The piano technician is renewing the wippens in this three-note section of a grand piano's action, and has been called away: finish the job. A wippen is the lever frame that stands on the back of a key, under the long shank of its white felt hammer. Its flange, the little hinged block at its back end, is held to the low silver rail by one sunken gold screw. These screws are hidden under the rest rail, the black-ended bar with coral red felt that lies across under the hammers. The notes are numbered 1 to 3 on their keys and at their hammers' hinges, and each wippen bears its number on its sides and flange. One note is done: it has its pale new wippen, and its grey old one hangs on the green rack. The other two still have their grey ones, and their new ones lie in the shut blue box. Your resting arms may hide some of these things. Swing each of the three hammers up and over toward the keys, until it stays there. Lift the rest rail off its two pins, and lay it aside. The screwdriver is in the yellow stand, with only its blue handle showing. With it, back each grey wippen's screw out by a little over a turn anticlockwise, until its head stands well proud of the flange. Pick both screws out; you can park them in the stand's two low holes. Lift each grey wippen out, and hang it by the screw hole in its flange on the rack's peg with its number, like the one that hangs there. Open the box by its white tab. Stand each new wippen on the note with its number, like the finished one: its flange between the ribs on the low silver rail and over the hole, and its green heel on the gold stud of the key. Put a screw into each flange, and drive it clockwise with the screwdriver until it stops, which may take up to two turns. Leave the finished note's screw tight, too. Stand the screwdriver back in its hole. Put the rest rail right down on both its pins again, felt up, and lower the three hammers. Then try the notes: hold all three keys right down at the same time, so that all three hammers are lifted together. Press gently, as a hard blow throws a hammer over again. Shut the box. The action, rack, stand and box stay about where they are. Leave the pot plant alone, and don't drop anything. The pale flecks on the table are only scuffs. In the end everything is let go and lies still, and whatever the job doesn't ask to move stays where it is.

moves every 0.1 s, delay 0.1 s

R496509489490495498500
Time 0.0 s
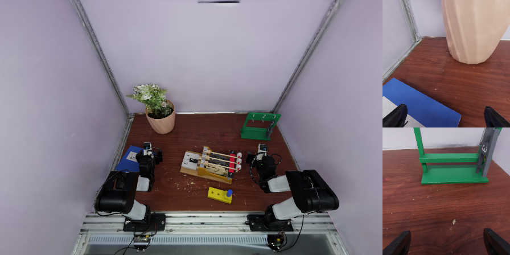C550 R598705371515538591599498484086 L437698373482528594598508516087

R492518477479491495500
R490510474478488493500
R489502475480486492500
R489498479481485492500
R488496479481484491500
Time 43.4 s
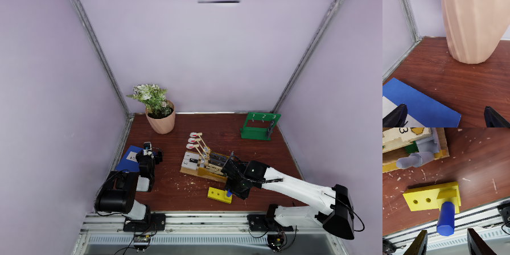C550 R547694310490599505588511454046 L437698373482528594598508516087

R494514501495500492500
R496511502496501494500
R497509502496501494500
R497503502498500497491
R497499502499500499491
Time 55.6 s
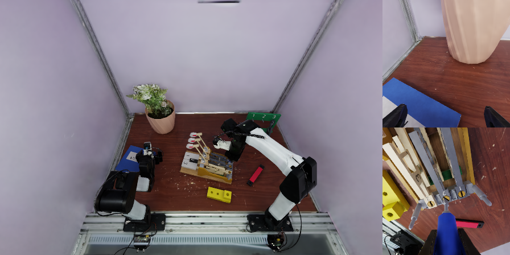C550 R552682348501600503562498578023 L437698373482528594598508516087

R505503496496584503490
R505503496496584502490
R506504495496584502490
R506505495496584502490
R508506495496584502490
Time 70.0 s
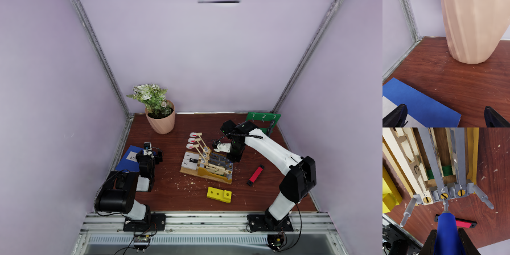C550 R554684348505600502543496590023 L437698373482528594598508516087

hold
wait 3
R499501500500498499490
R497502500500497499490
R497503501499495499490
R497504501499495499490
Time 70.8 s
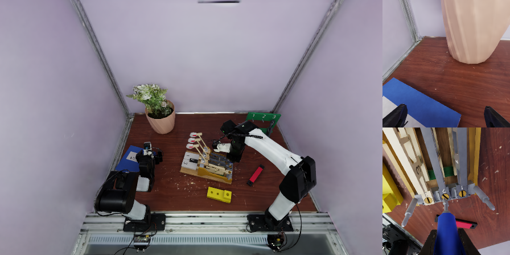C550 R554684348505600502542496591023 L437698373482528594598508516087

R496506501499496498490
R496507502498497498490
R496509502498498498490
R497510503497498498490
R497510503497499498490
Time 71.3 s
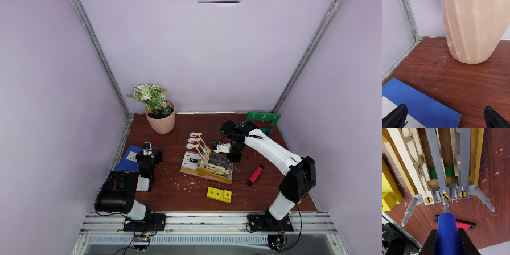C550 R554684347505600502539496592023 L437698373482528594598508516087

R497510503497499498490
R497508503498499498490
R497507502
R497507503
R497507503
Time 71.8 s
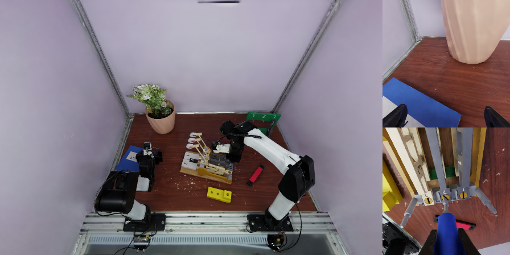C550 R554685348505600501539497592023 L437698373482528594598508516087

R497506502
R498504501
hold
hold
hold
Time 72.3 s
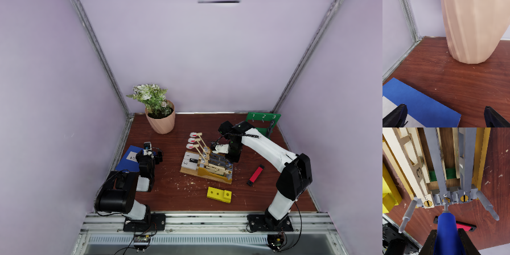C550 R553687348507600499538498592023 L437698373482528594598508516087

R499500501501479501490
R498501501502457502490
R499501500502440502490
R501501497501431502490
R503501495500426501490
R504501494500424500490
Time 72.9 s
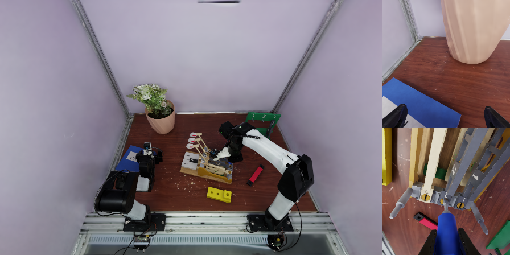C550 R553687348505600503485498599023 L437698373482528594598508516087

R504501494500444501490
R503501495499465501490
R503491493502487503490
R504481491505500505490
R504482491505503505490
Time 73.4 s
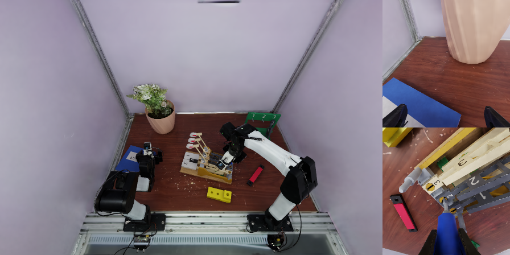C550 R553686348503600506436497577023 L437698373482528594598508516087

R504486490503503504490
R504496491499525502490
R505502490496547501490
R504502491494566501490
R504502492494575501490
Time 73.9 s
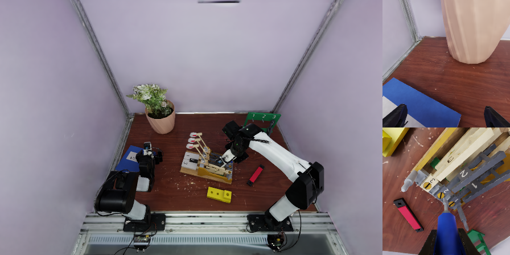C550 R553681347500599510455491589023 L437698373482528594598508516087

R503501495494580501490
R504501495494583501490
R504500496495584501490
R503500497495584502490
R504501497496585502490
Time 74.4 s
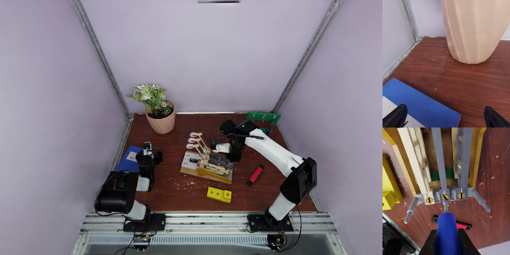C550 R552682347503600504543495590023 L437698373482528594598508516087

R504502497496586503490
R506503497496586503490
R506503498496586503490
R506504499496586502490
R506505498496586502490
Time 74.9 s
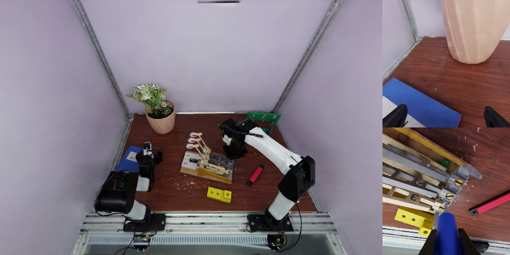C550 R552682348500600500599500515023 L437698373482528594598508516087

R507506498496586501490
R509507497496585501490
R509506497497563500490
R508504497498541500490
R506500498499522500490
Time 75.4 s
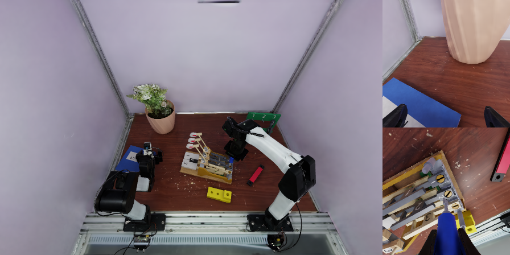C550 R553684347497600497574500433023 L437698373482528594598508516087

R506500497499513500490
R506500497499509500490
R507500497500506499490
R506500497500504499490
R504499498
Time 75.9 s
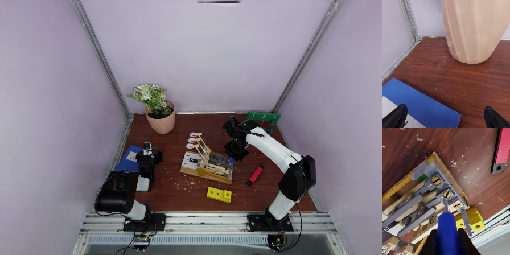C550 R553684347497600496564499423023 L437698373482528594598508516087

R503497499
R502498500
hold
hold
hold
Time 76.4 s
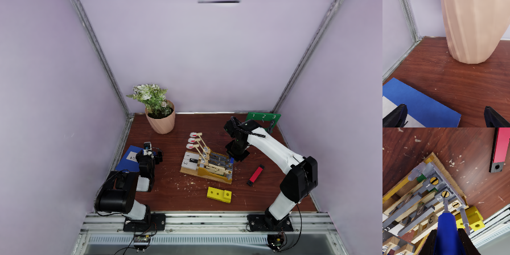C550 R554684347497600497563500422023 L437698373482528594598508516087

hold
R501497499500488499490
R501494498499477498490
R499494499500458498490
R497495502501442498490
R497498504501431498490
R495500503501425497490
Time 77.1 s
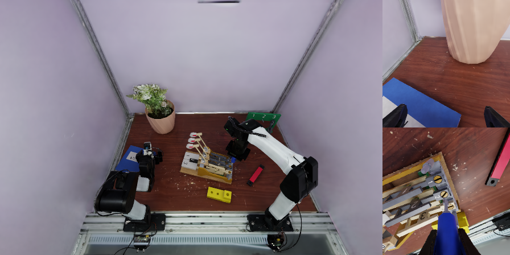C550 R555682347499600498586500449023 L437698373482528594598508516087

R494501502501423497490
R493501502500422497490
R493500502500421498490
R493500502500420498490
R492500502500420498490
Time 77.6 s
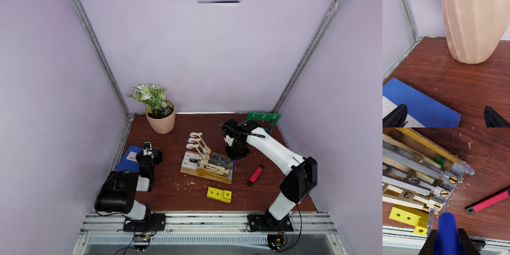C550 R555682347503600500594497534023 L437698373482528594598508516087

R491500502500420499490
R493501502500441500490
R494502503500463501490
R495503502500480501490
R496503502500489501490
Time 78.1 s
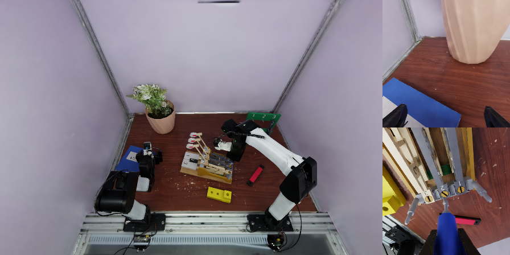C550 R554682347504600502549496587023 L437698373482528594598508516087

R496504501500493502490
R496504501500495502490
R497504501500496502490
R497502501500497502490
R496501500500498502490
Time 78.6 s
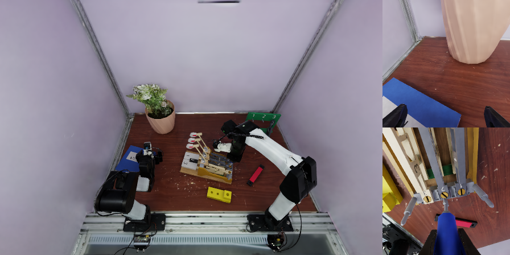C550 R555684348505600502543496590023 L437698373482528594598508516087

R496500500500498502490
R495499500
R496499500
R496499500
R496499500
R497499500
R497499500
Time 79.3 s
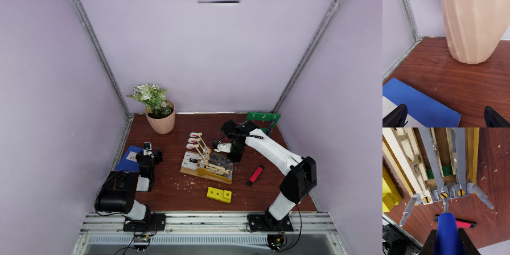C550 R554684348505600503542496591023 L437698373482528594598508516087

R498499500
R498499500
hold
hold
hold
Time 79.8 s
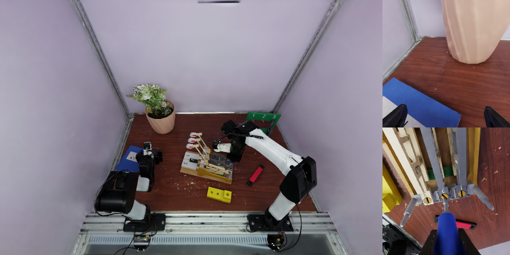C550 R554684348504600502542496591023 L437698373482528594598508516087

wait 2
R498500500
R497501500500499500490
R496503500
R495504500499500499490
R495505500
R496507500497500498490
R496508501497500498490
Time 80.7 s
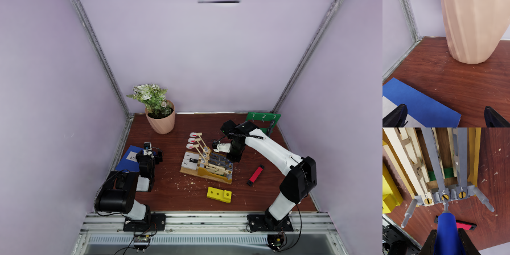C550 R553684348504600503541496591023 L437698373482528594598508516087

R497510501496500498490
R497510500496500498490
R498509500497500498490
R498508500497500498490
R498507500497500498490
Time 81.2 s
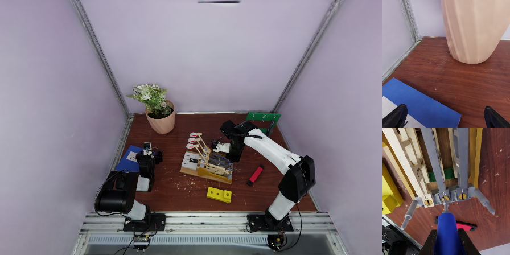C550 R553685348504600502541497591023 L437698373482528594598508516087

R498507500497500498490
R498507500497500498490
R499506499
R499504498
hold
hold
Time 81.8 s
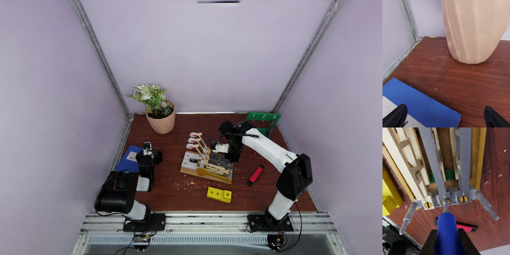C550 R552687348505600500541498591023 L437698373482528594598508516087

hold
R499500500501478500490
R498501500502456501490
R498502499502437501490
R499502498503427501490
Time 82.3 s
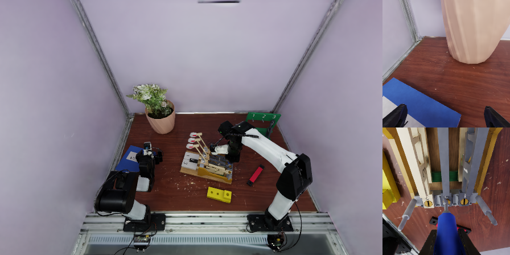C550 R552687348505600500521499598023 L437698373482528594598508516087

R503501496502422501490
R505501496501420500490
R505501496500441499490
R505501496500463499490
R506491493503485502490
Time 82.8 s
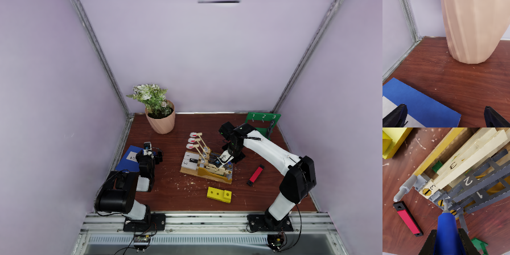C550 R551687348502600504443498582023 L437698373482528594598508516087

R508481491506497504490
R507482491506501504490
R505486494505501503490
R505496494500523501490
R506502494497546499490
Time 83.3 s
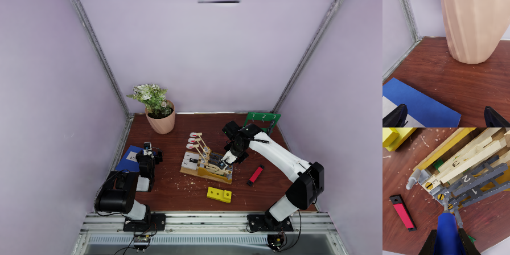C550 R552681347498599510439491578023 L437698373482528594598508516087

R505502495496564500490
R504501497496574500490
R503500500497579500490
R503500500497581500490
R502500501497582500490
